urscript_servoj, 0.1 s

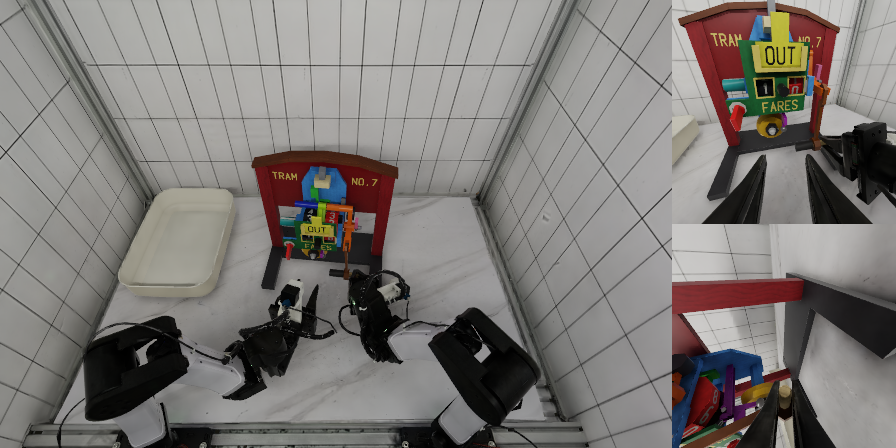R joints 38 92 30 39 27 105, 365 -120 97, 92 14 -36, -36 1 -93, 11. L joints -63 100 30 72 -44 2, 290 3 167, 95 -32 1, -32 -95 -1, 40. Camera -120 -62 880, 64 0 -76, 0 -100 0
servoj([0.6571, 1.6038, 0.5197, 0.6749, 0.4661, 1.8334]) # right
rq_move(224) # right
servoj([-1.0957, 1.7438, 0.5255, 1.2517, -0.7706, 0.0391]) # left
rq_move(144) # left

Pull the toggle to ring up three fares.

servoj([0.6574, 1.7068, 0.4754, 0.7858, 0.4593, 1.8282]) # right
rq_move(255) # right
rq_move(143) # left
